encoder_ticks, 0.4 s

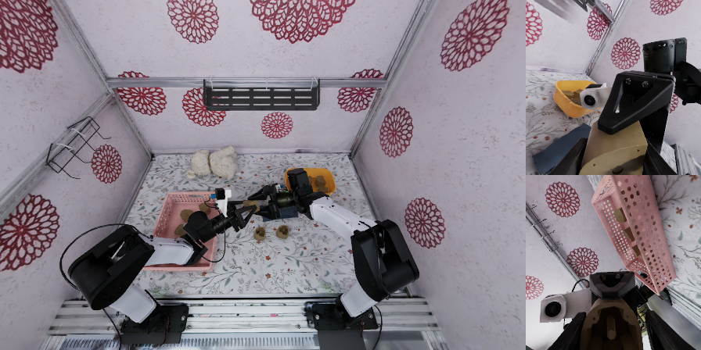R joints 22 97 61 -4 -62 82, 315 -14 191, 0 95 -30, -45 -27 -85, 53. L joints -36 98 29 72 21 -32, 311 1 193, 54 -84 6, -74 -44 50, 44. Camera -52 -41 799, 64 -1 -77, -1 -100 0
2294,3150,2742,2007,1337,2977,53,1638,3163,2382,2866,2284,1680,44

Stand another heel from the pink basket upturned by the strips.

2295,3137,2735,2035,1348,3001,30,1632,3161,2380,2871,2270,1680,30
